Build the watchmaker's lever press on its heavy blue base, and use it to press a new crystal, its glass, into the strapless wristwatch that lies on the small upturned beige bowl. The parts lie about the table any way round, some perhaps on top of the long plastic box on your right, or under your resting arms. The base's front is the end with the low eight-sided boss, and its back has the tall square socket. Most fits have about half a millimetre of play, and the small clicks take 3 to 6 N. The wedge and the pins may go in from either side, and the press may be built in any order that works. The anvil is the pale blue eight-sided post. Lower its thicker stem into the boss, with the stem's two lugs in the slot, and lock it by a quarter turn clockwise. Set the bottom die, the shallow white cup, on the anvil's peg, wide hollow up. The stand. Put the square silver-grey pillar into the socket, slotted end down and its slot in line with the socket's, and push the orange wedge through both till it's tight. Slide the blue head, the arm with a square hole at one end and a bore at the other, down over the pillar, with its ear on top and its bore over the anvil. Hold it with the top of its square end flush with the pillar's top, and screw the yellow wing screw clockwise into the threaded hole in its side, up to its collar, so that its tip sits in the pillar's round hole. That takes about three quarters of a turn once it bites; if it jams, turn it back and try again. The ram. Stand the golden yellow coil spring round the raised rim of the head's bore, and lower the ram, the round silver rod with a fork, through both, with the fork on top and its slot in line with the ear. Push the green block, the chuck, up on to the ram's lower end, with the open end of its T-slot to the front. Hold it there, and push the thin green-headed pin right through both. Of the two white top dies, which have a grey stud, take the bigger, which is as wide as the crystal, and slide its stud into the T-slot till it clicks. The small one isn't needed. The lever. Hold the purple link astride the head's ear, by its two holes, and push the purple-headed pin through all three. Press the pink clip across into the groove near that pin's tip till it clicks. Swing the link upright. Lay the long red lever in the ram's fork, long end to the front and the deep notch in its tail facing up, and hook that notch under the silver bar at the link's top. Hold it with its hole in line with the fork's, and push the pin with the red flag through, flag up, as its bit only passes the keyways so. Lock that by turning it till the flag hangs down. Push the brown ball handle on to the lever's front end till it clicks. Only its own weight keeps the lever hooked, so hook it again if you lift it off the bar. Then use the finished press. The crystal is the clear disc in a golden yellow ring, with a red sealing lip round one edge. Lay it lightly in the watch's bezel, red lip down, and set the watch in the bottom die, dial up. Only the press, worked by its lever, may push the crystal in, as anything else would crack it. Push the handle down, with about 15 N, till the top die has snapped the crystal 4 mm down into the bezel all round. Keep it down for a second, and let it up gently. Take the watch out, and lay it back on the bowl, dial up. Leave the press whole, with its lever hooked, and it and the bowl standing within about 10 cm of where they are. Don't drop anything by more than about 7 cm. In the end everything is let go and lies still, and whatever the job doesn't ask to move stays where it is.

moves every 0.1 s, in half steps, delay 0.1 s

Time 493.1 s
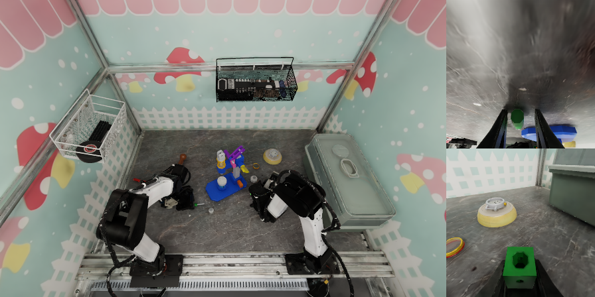C551 R566715371551520583585500447030 L464721340533594503489501599029

hold
hold
L500496497
L501496496
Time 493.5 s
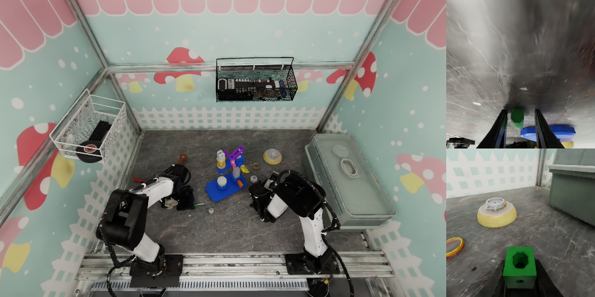C551 R566715371551520583585500447030 L465721340534594504488501599029

L501496496
L503494494
L503496494
L503496497
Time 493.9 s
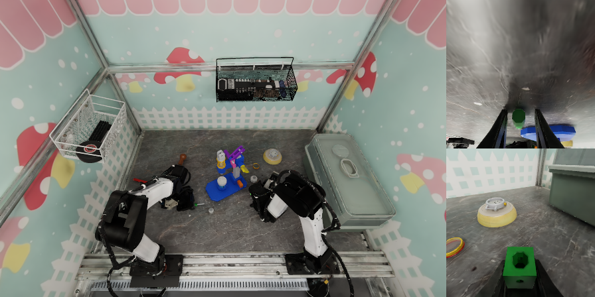C551 R566715371551520583585500447030 L465721340534594504487500599029

L501494499501500501477
L500494500501500501477
L500496500500500500488
L499494501500500500494
